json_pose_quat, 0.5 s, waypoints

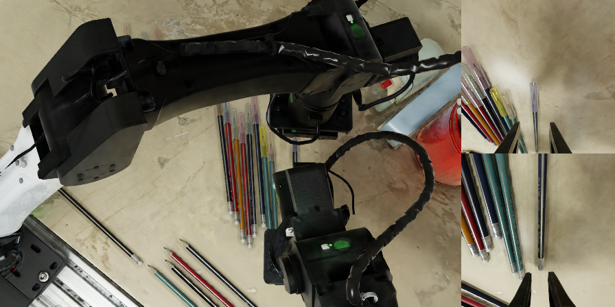R 232 -40 32, 7 6 -100, 59 -81 -1, 19. L 370 56 54, -8 -4 -100, 56 -83 -1, 29. Camera 150 14 756, 19 14 -97, 61 -79 0
{"right": {"position": [0.232, -0.040, 0.032], "rotation": [0.017, -0.949, -0.311, -0.040], "gripper": 0.019}, "left": {"position": [0.370, 0.056, 0.054], "rotation": [0.009, 0.955, 0.292, -0.046], "gripper": 0.029}}

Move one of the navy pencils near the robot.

{"right": {"position": [0.233, -0.041, 0.028], "rotation": [0.022, -0.953, -0.299, -0.039]}, "left": {"position": [0.375, 0.053, 0.039], "rotation": [0.010, 0.954, 0.298, -0.044], "gripper": 0.030}}
